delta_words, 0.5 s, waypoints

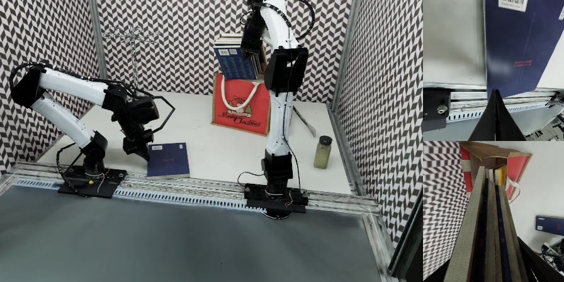R 131 362 1226, -16 81 57, -18 54 -82, 63. L -214 680 1001, 28 95 13, 95 -29 14, 0. Camera 733, 1 52 85, 100 -1 0

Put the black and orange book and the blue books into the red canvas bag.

R right 3 up 27 away 30 tipaway 7 cw 3 tipleft 3 close 40 L right 0 tipaway 0
